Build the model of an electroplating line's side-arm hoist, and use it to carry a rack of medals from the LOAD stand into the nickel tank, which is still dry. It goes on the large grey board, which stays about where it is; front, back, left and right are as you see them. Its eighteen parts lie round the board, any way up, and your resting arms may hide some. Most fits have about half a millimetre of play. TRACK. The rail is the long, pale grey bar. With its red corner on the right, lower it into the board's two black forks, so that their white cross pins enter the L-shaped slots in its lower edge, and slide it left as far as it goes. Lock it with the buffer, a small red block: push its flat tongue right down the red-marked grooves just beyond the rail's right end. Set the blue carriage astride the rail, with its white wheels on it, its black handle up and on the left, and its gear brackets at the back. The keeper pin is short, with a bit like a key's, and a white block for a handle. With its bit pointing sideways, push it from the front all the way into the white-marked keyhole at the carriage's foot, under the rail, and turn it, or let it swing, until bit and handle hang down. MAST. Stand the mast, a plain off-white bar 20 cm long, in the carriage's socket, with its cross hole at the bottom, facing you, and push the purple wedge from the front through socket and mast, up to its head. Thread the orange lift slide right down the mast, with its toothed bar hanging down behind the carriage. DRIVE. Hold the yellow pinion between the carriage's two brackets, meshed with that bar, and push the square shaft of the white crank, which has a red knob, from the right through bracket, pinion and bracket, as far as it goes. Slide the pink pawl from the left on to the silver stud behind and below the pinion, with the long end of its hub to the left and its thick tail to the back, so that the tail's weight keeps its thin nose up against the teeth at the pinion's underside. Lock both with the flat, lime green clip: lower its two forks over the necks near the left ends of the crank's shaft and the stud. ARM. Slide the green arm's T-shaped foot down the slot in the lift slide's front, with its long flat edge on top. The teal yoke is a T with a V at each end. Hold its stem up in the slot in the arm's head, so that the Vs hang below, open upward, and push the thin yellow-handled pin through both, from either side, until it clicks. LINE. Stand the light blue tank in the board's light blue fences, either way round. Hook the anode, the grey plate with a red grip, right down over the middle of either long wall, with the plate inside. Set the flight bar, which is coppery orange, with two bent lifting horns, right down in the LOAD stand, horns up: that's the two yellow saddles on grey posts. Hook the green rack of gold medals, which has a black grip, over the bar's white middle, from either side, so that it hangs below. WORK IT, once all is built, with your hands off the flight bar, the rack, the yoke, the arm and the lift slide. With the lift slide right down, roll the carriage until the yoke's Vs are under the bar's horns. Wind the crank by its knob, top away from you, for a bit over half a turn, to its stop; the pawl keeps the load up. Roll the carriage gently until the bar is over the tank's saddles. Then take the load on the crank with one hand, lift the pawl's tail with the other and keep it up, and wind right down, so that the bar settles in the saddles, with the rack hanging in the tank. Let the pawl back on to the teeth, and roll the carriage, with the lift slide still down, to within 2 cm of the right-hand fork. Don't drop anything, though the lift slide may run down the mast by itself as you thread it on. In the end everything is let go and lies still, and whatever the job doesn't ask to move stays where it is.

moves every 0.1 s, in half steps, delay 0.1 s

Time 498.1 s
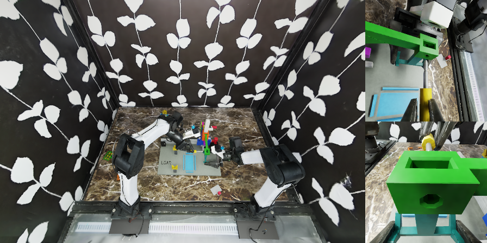C550 R531698346404526501501498600067 L514679345571562466498453412013

R500488500
R500488500
R500490500
R500494500
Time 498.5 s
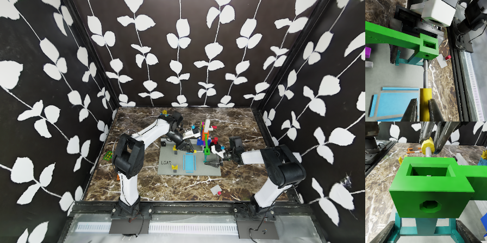C550 R531697346403526501501497600067 L514679345571562466498453412013

hold
hold
hold
hold
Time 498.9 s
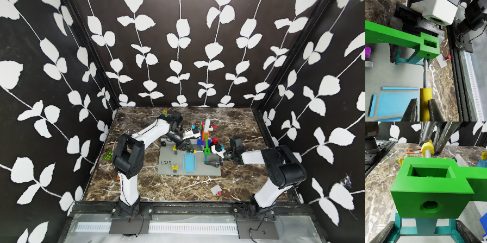C550 R531696346403526502501497600067 L514679345571562466498453412013

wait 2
R500496500
R500492498498502500490
R500488498
R498484498
R499488496
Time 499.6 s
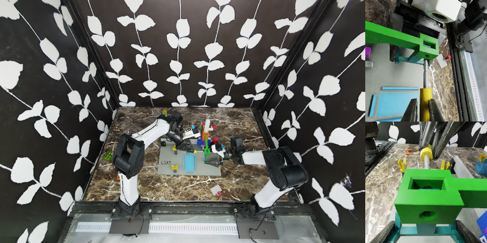C550 R531694346403526503502495600067 L514679345571562466498453412013

R499492496492500500490
R502498498492500500490
R502500498494500499490
hold
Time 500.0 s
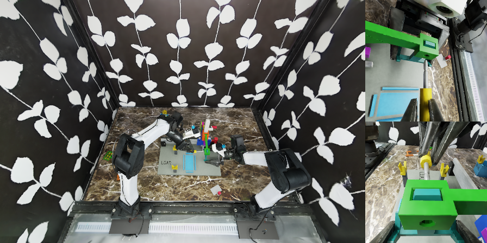C550 R531693346403526503502496600067 L514679345571562466498453412013

hold
hold
hold
L502498500
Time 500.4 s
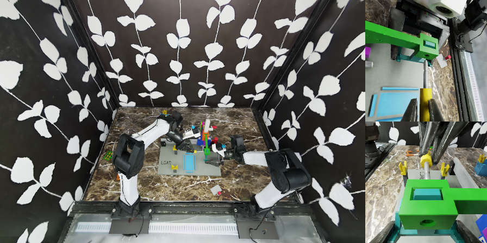C550 R531693346404526503502497600067 L514679345571562466498453412013

L506498499
L506498501498502502490
L510496500
L508496500
